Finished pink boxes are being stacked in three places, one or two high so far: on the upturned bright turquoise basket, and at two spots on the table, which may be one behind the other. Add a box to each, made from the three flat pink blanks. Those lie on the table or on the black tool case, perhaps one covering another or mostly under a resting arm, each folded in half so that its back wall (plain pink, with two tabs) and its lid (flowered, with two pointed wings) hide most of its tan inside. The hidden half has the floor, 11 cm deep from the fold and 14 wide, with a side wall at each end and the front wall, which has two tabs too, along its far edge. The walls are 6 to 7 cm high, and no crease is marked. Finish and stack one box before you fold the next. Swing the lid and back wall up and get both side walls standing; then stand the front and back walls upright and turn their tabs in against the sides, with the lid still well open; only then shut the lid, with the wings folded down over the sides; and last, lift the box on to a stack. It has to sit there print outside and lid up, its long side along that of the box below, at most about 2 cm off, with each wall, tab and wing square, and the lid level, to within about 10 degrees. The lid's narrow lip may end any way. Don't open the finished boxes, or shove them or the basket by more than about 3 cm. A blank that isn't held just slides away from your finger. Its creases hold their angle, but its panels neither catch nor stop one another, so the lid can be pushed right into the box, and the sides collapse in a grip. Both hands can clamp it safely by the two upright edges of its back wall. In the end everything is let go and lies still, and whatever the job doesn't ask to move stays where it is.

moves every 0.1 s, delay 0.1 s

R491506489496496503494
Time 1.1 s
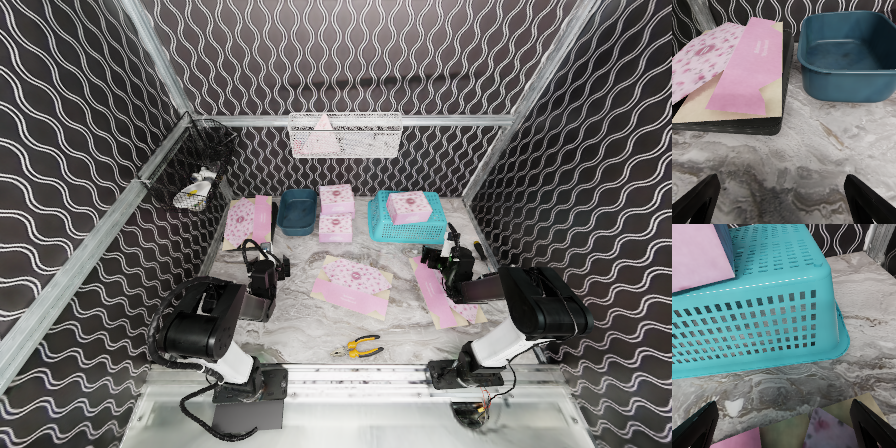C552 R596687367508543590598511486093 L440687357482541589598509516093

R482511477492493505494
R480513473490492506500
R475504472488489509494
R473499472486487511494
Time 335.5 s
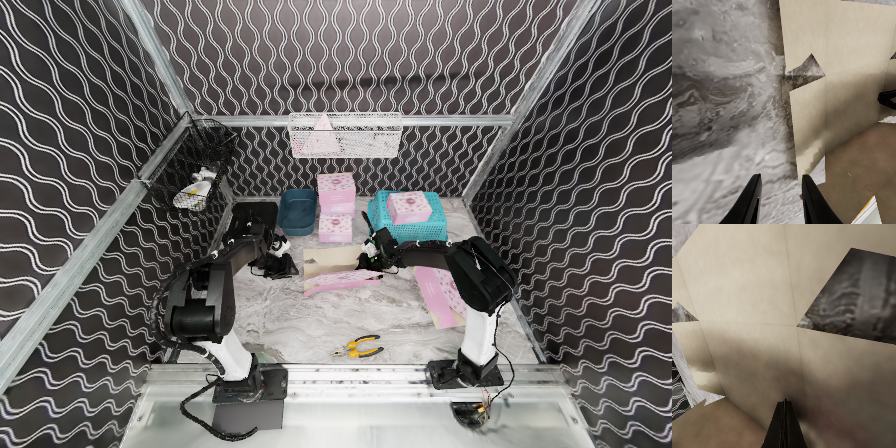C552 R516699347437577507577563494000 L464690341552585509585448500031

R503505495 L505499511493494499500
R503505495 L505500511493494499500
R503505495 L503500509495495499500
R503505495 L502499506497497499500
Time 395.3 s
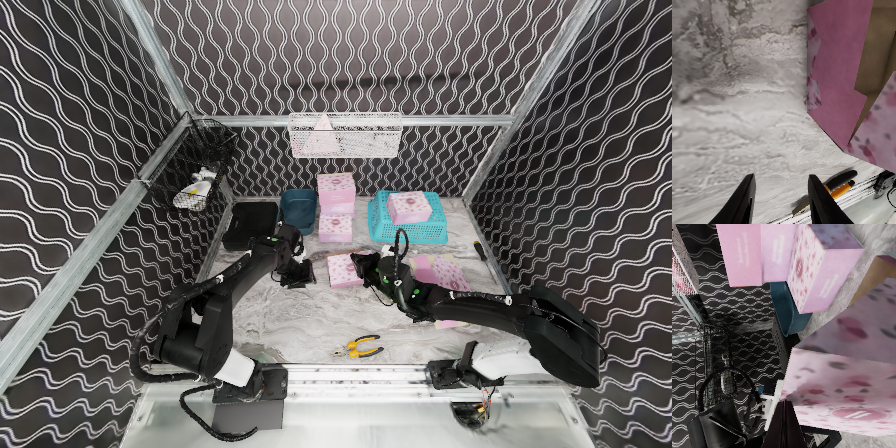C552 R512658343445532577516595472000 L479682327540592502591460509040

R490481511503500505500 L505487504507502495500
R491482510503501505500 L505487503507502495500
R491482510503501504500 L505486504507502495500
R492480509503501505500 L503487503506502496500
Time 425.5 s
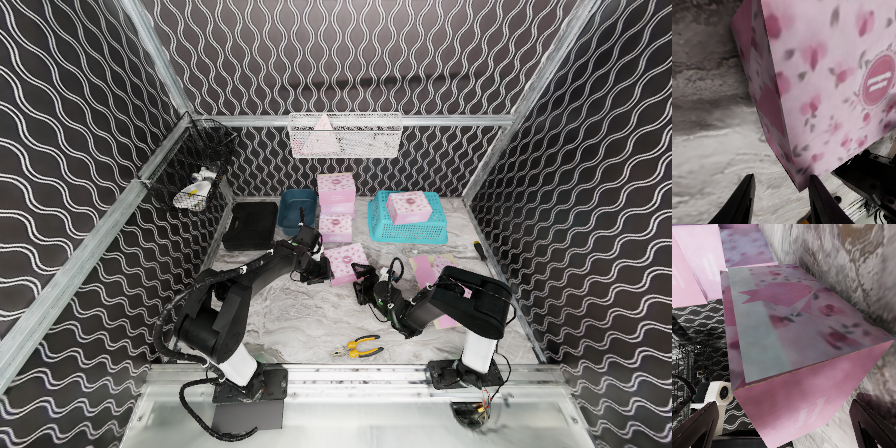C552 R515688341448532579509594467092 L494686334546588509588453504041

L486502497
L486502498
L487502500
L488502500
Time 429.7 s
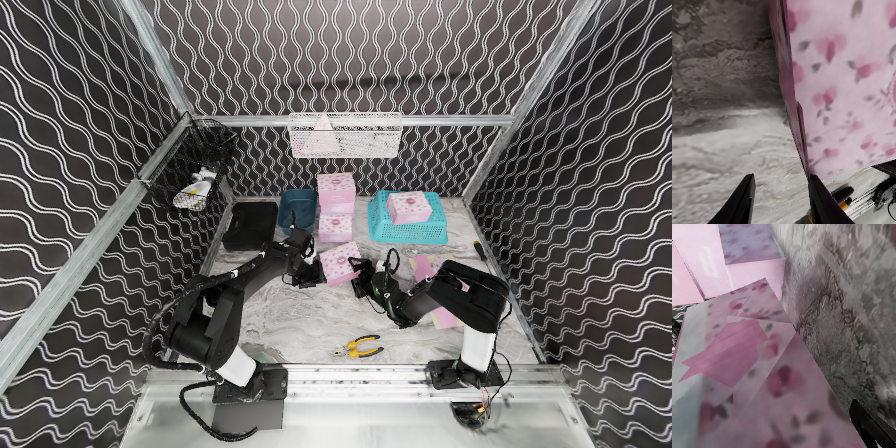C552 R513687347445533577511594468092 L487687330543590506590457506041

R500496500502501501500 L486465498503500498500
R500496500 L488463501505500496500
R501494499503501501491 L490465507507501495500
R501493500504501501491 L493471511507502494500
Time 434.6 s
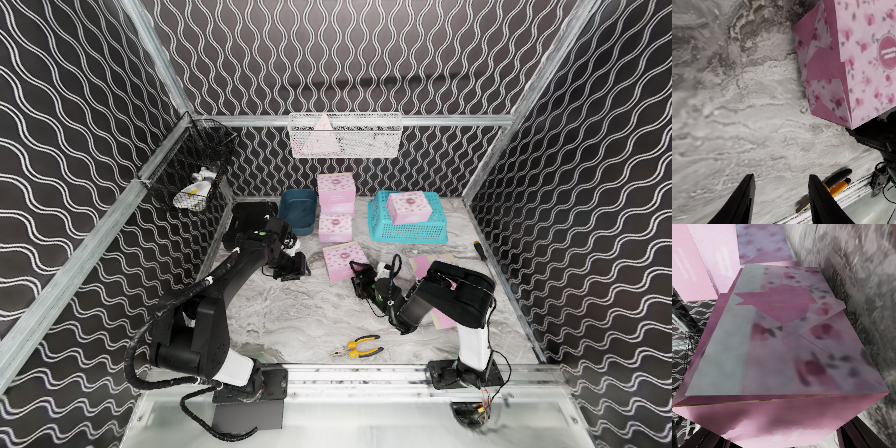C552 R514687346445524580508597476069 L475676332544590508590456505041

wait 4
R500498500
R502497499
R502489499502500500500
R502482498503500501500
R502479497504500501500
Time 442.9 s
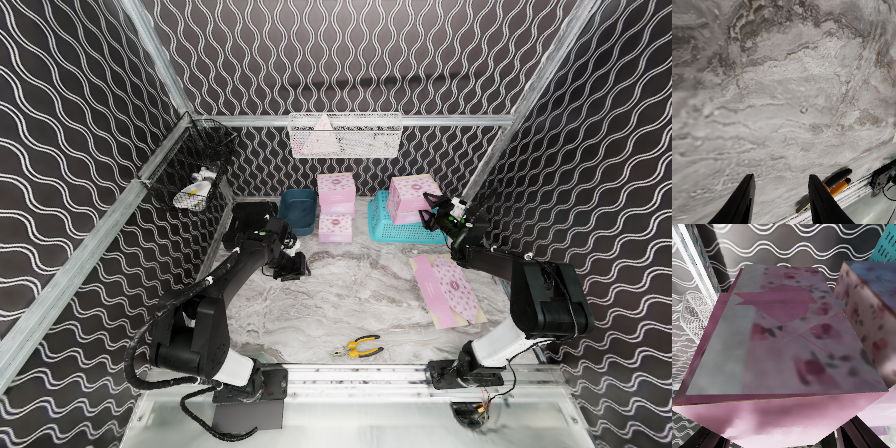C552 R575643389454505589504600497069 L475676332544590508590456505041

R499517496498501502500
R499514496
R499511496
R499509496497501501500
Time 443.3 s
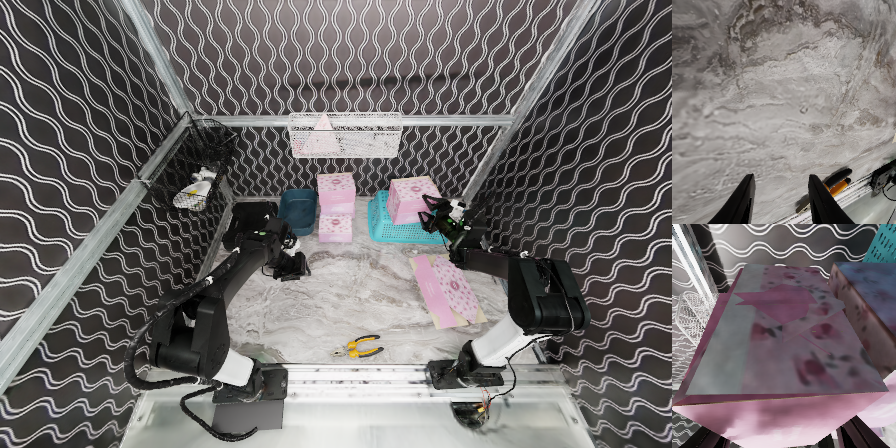C552 R575646389455504589504600497069 L475676332544590508590456505041

R499510496497501502500
R499509496496501501500
R499506498
hold
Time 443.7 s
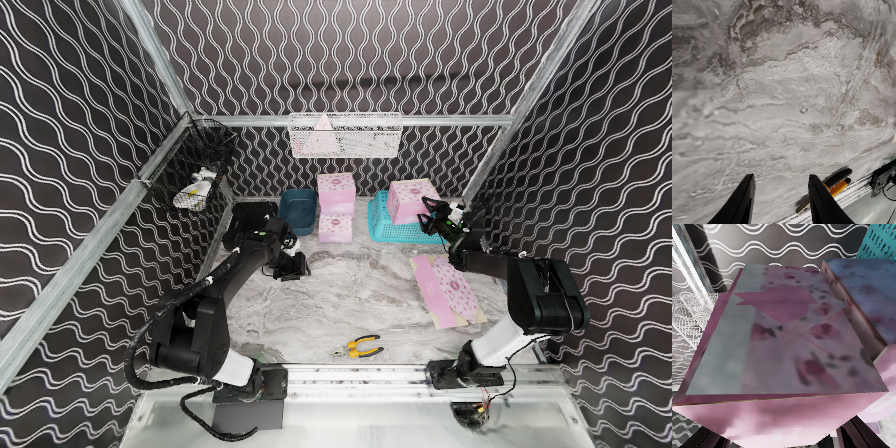C552 R575648388455505589503600495069 L475676332544590508590456505041

hold
hold
hold
hold
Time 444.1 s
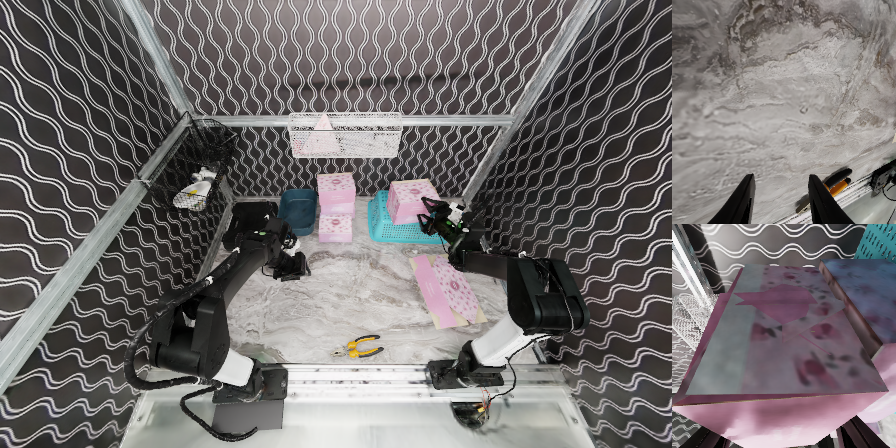C552 R575648388456506589503600495069 L475676332544590508590456505041

hold
hold
R500498499
R500497499
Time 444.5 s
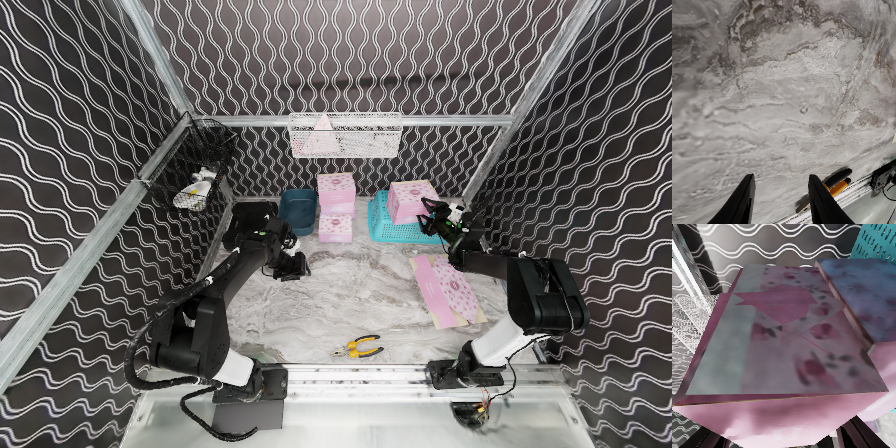C552 R575649388456507589503600494069 L475676332544590508590456505041

R500497499
R500497499
R500497499
R500497499
R500497499
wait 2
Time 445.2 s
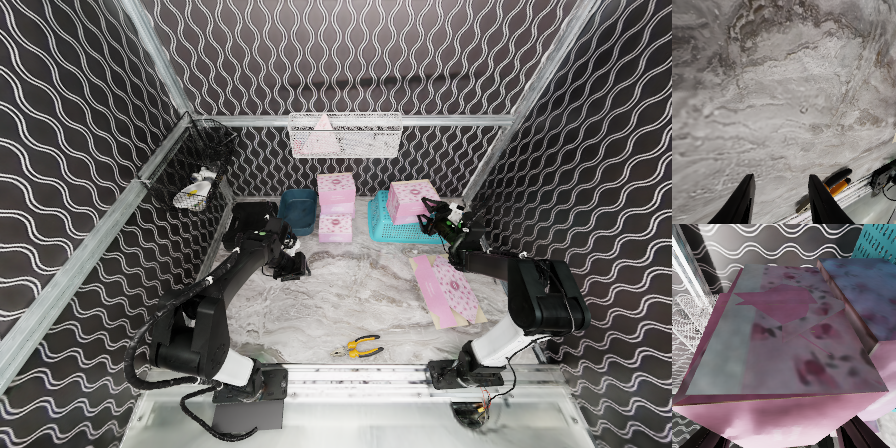C552 R575648388456507589503600494069 L475676332544590508590456505041

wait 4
R499501501
R498502501
R498502501498500500500
R498502502496500500500
R499502502496500499500
R499499502
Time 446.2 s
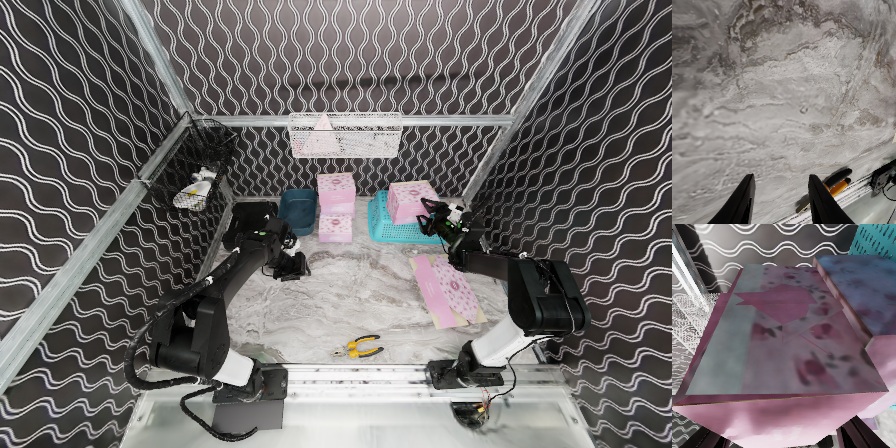C552 R575649387455508589503600492069 L475676332544590508590456505041

R500498503
R500498504
R500498504
R500498504
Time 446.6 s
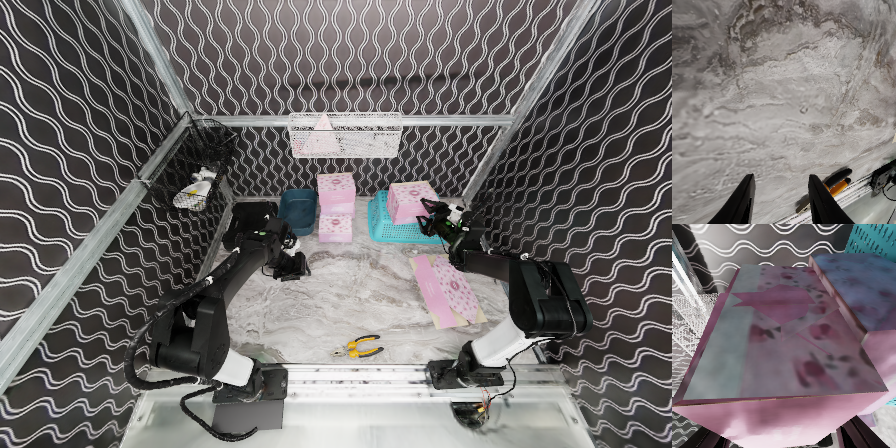C552 R575649387455510589503600490069 L475676332544590508590456505041

R500498503
R500498502
hold
hold
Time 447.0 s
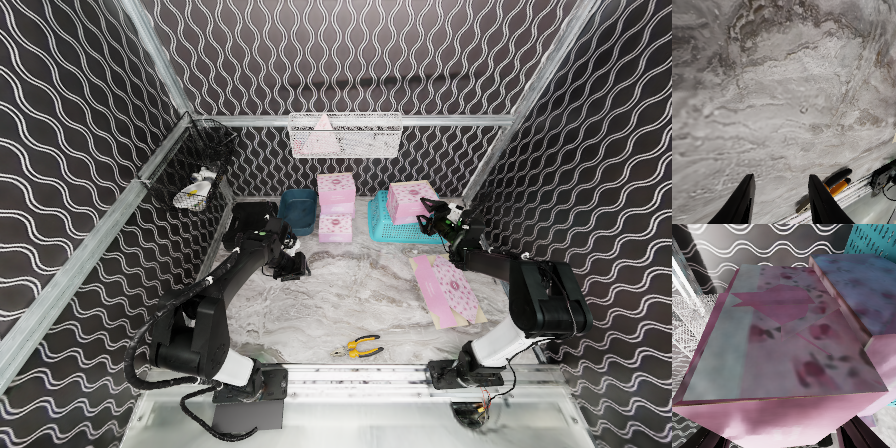C552 R575649388455511589503599490069 L475676332544590508590456505041

hold
R500501501499500500500
R500502501
R500503501497500500500
R500503501496500500500
R500501501497500500500
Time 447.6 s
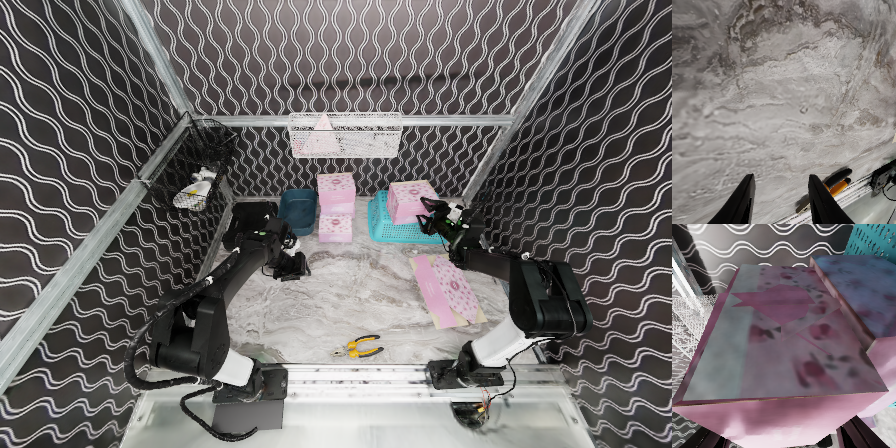C552 R575649388455511589503599489069 L475676332544590508590456505041

R500500500
R501498499
R502496498500500500500
R504496498
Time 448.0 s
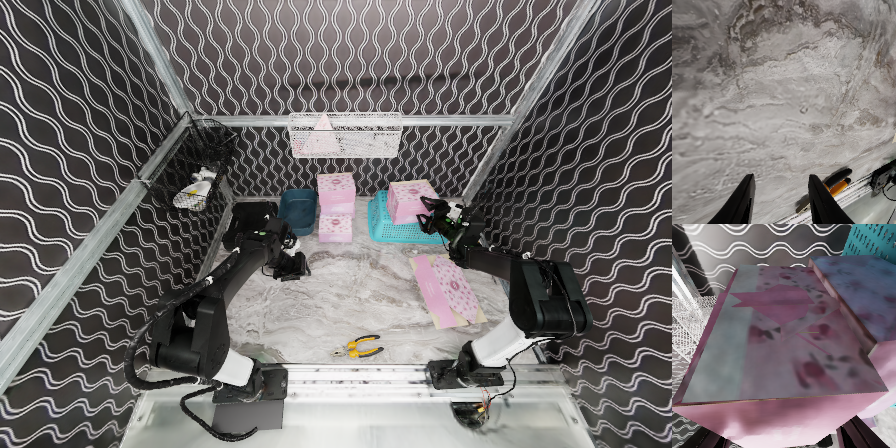C552 R575649389455513589503599487069 L475676332544590508590456505041

R507497497
R508498498
R507499498
R506499498
R504499498
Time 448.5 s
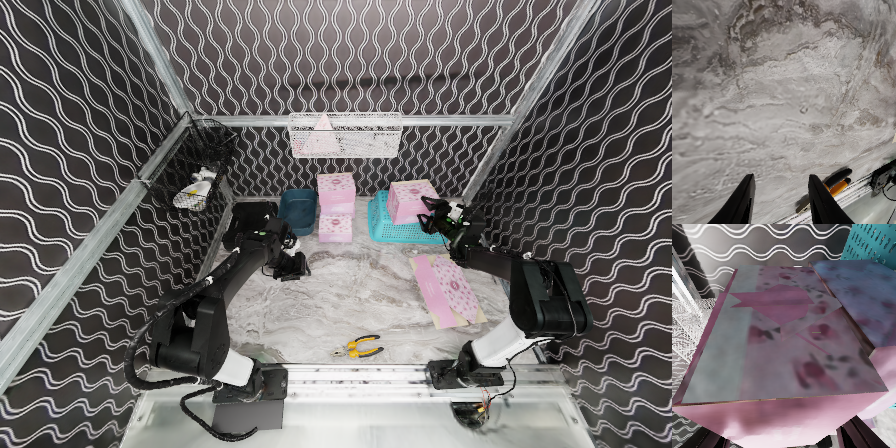C552 R576649389456513589504599487069 L475676332544590508590456505041

R502499497
R502499497
R502499498
R501499498
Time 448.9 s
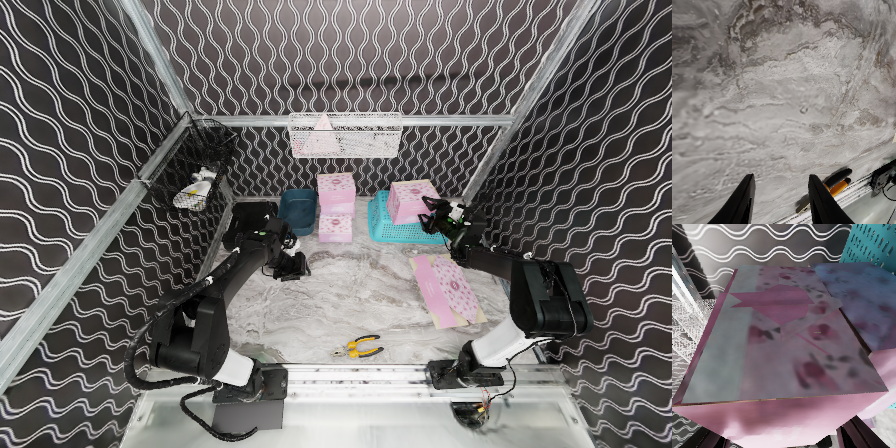C552 R576649389456513589504599487069 L475676332544590508590456505041

R500499498
R500499498
hold
hold
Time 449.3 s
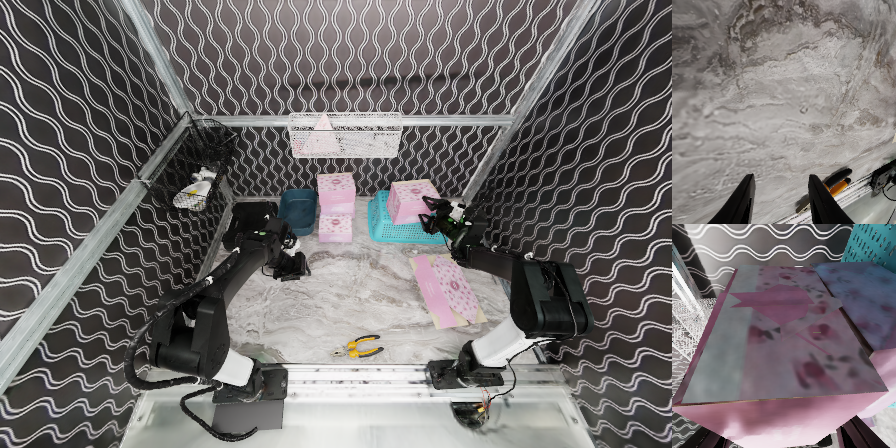C552 R576648389455512588504599488069 L475676332544590508590456505041

R501502499
R500503499
R500502499
hold
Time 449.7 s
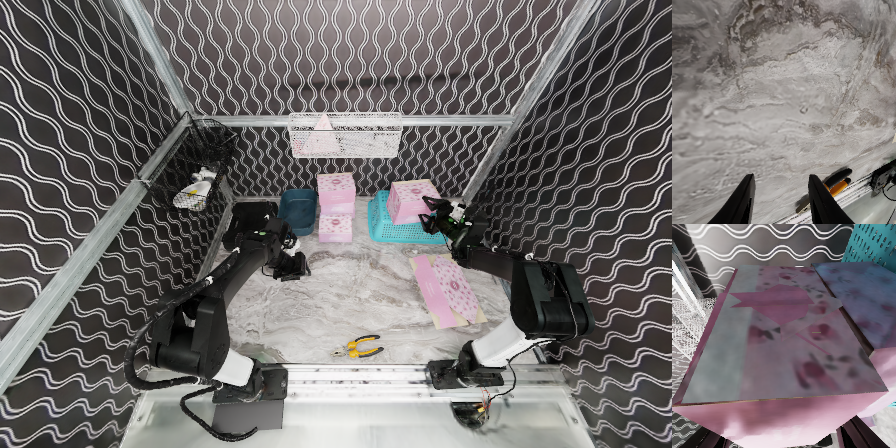C552 R576648388455512588503599488069 L475676332544590508590456505041

hold
hold
R500500500500500500514
hold
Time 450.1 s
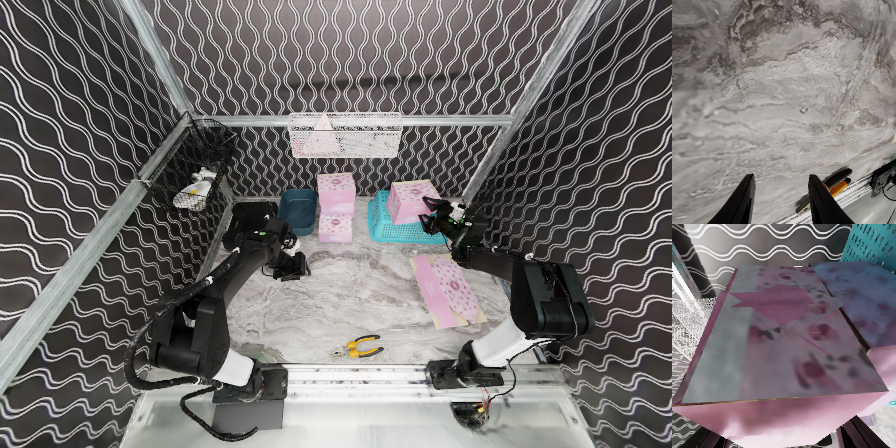C552 R576648388455513588503599488071 L475676332544590508590456505041

R500500500500500500496
R500501500500500500490
R500501500500500500495
hold
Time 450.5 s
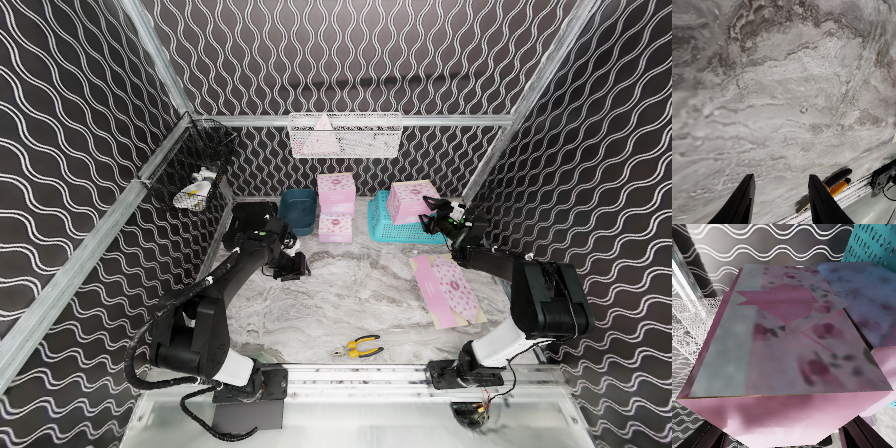C552 R576648388455512589504599488072 L475676332544590508590456505041

hold
hold
R500501500499500500505
R500501500499500500505
hold
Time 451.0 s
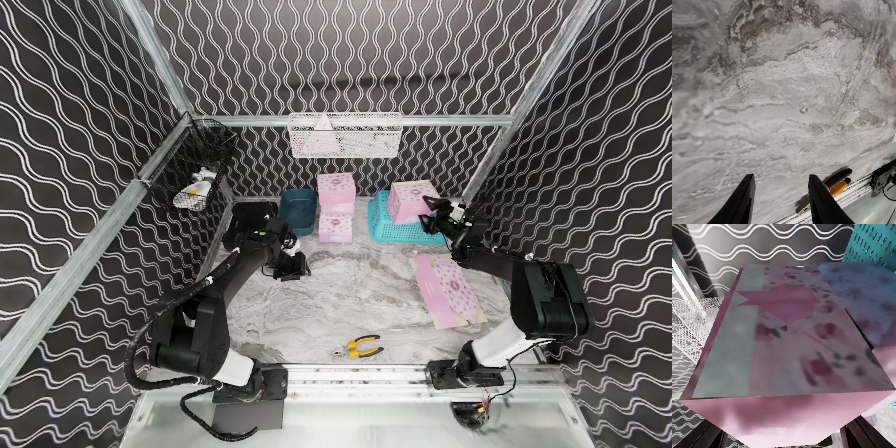C552 R576648388455512589504599488076 L475676332544590508590456505041

hold
hold
hold
R500501501500500500508
R500501501500500500508
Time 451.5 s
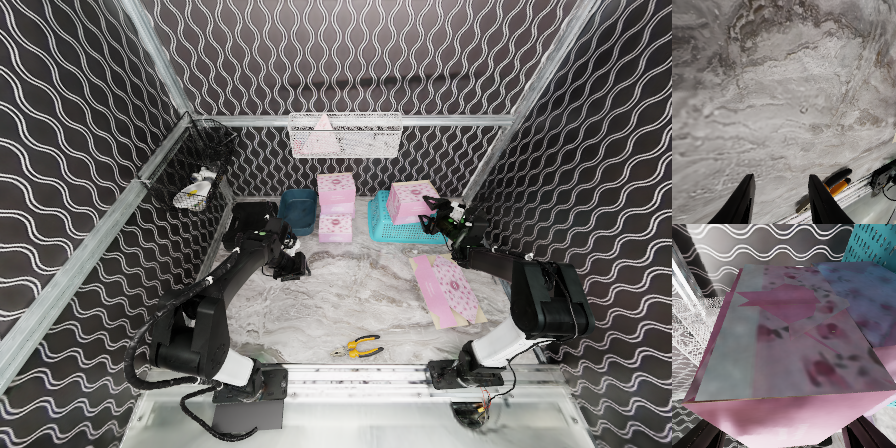C552 R576648388455512589504599488078 L475676332544590508590456505041

hold
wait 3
R501501495
R502500489
R503501482
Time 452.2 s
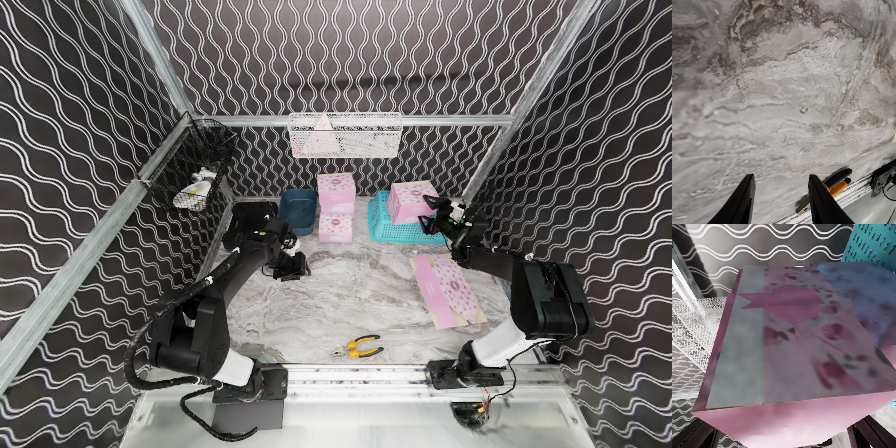C552 R576648388455513589503599488084 L475676332544590508590456505041

R503498480
R502497483
R499499490501499500486
R496501494500499500486
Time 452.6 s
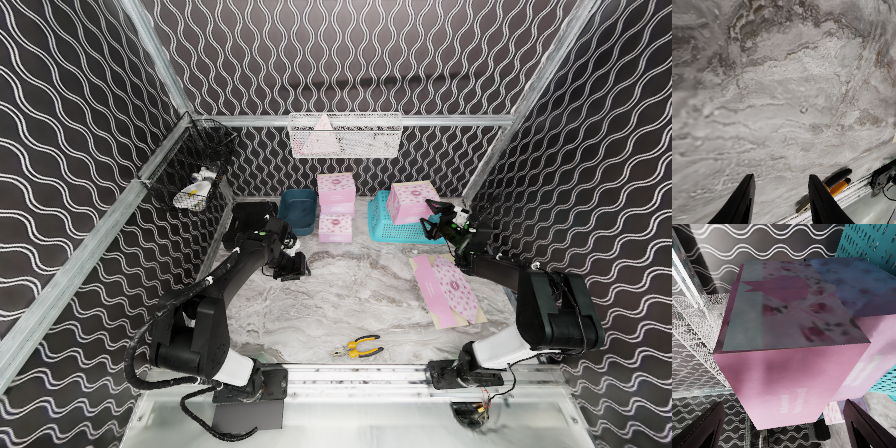C552 R577648383456512589503599488081 L475676332544590508590456505041

R494504496500500500477
R492505496500500500484
R491505496501500500477
R490504496501500500485
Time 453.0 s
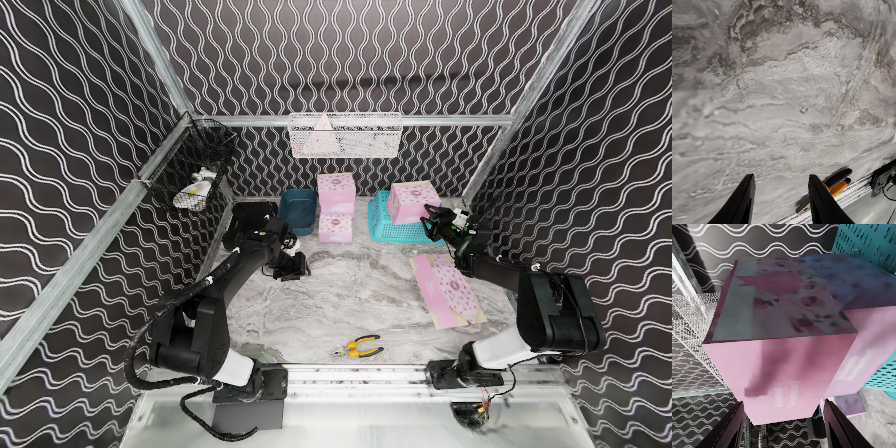C552 R577649382455513588503599487052 L475676332544590508590456505041

R492502498501500500492
R495502499
R497501500
R498501500
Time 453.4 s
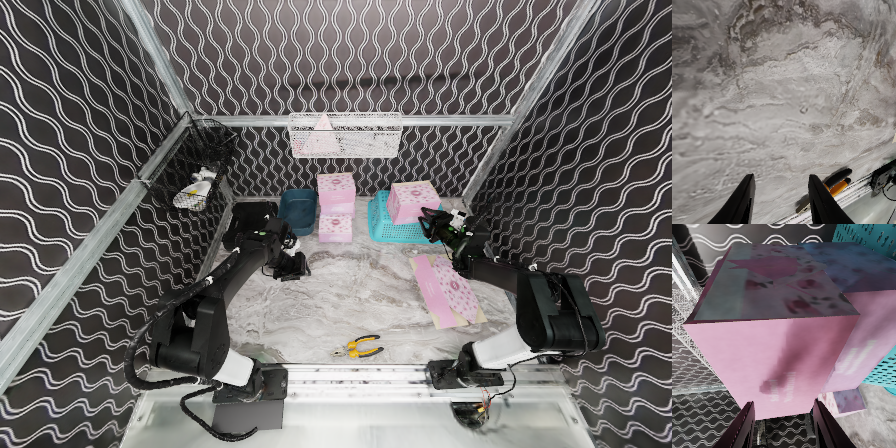C552 R575650381455513588504599487041 L475676332544590508590456505041

R498501499
R498502499
R498502499
R498502499
hold
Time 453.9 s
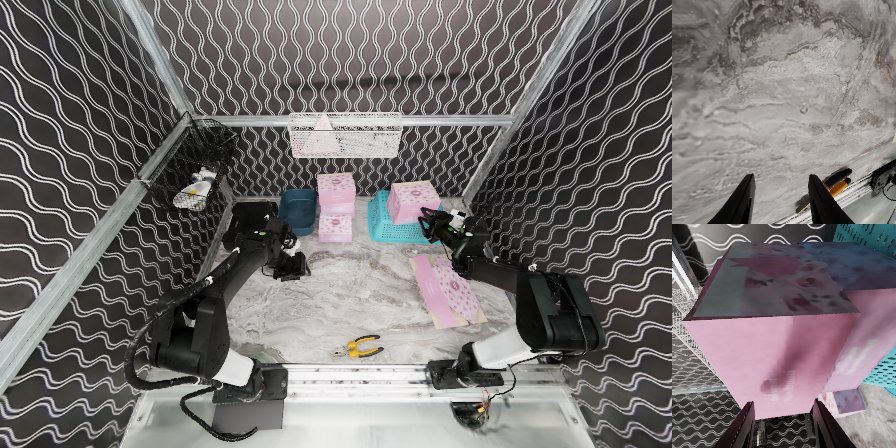C552 R574650381455513588504599488041 L475676332544590508590456505041

hold
hold
hold
R498501503
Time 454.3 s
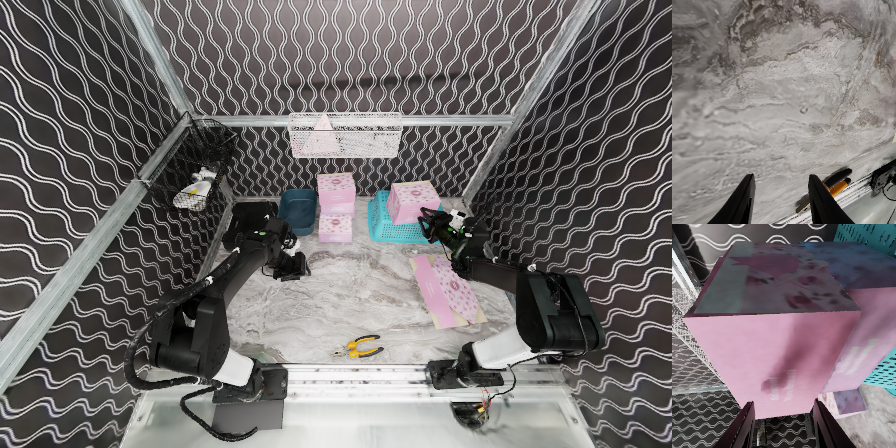C552 R574650381455512589504599488041 L475676332544590508590456505041

R496501506
R496501508
R497500511
R499498513
R499494515
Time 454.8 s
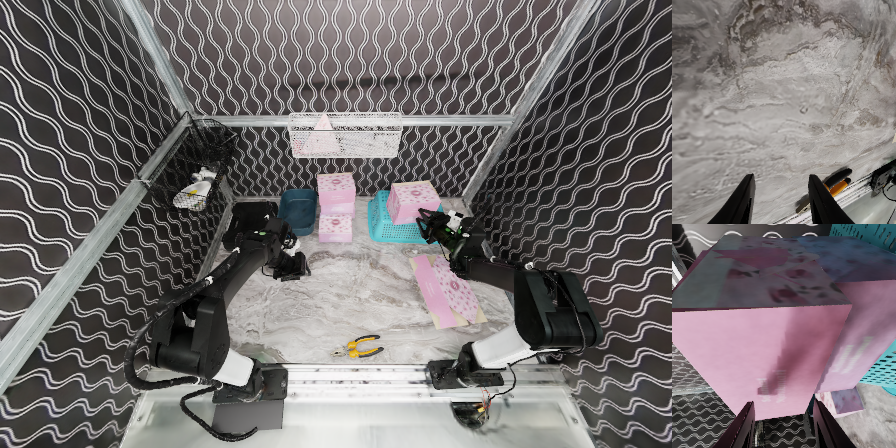C552 R573652381455514588504599487041 L475676332544590508590456505041

R499494514
R498495513
R499496510
R499496508
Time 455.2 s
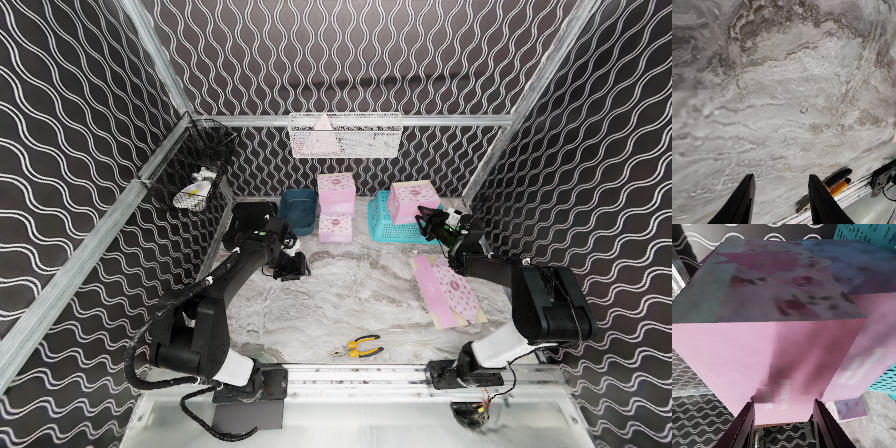C552 R573651384455513588504599487041 L475676332544590508590456505041

R502496499
R505496492
R505496491
R508495488
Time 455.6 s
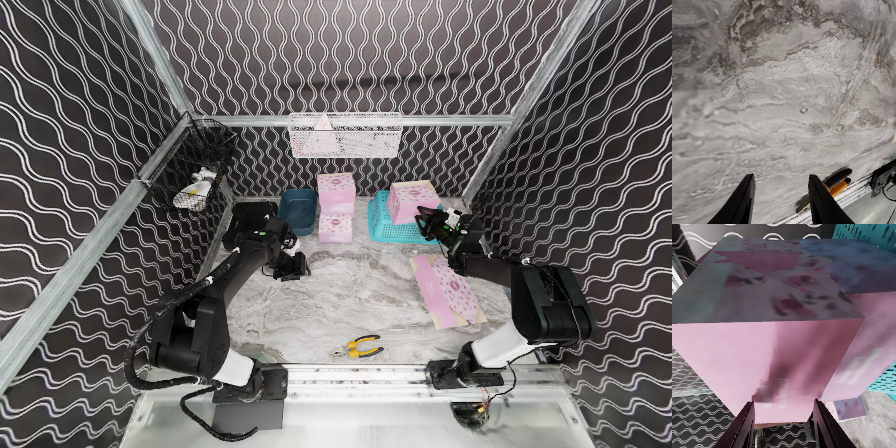C552 R573652383455514588504599487041 L475676332544590508590456505041

R509493489
R511495490
R510496490
R508496491
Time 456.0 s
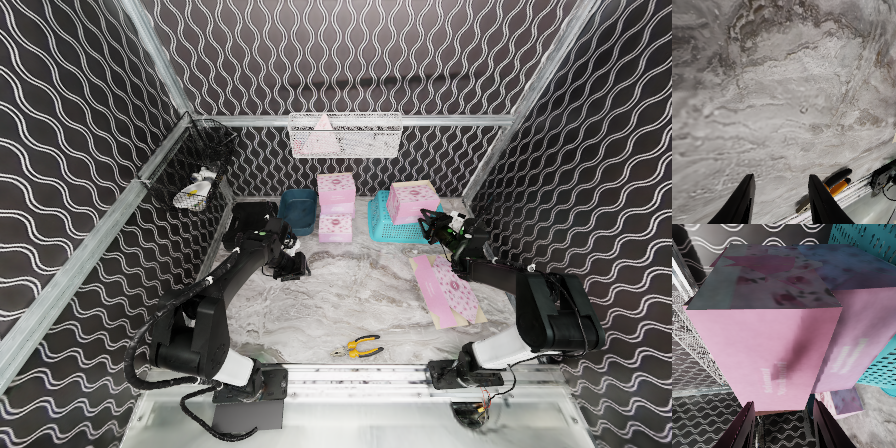C552 R575651380456513589504599487041 L475676332544590508590456505041

R507496491
R507495491
R507496491
R505497493
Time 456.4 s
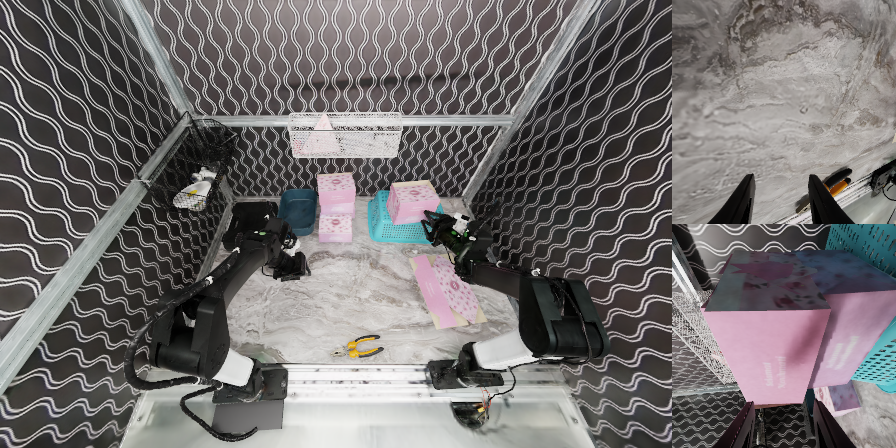C552 R577651378456513589503599487041 L475676332544590508590456505041

R503498495
R501498497
R501498498
R501497498
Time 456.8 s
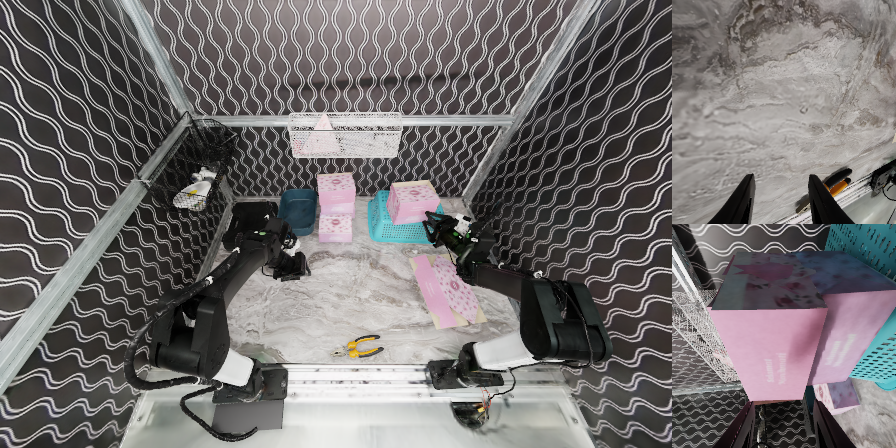C552 R578651377456513589503599487041 L475676332544590508590456505041

R501497498
R501498498
hold
hold
